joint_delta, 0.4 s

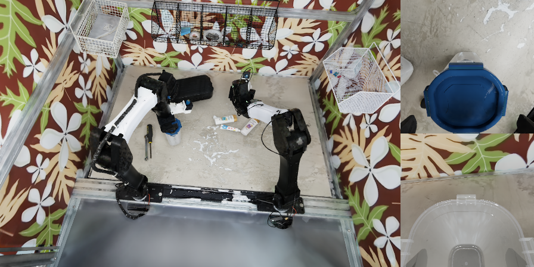R joints 26 118 78 6 30 19, 533 -131 106, 86 -13 -50, -14 -99 1, 75. L joints -18 90 84 -79 6 48, 270 195 175, 5 -13 -99, -92 -39 0, 93. Camera -178 43 944, 47 2 -88, 7 -100 2

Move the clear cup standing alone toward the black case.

R507464526436496498491 L500498501500500500501
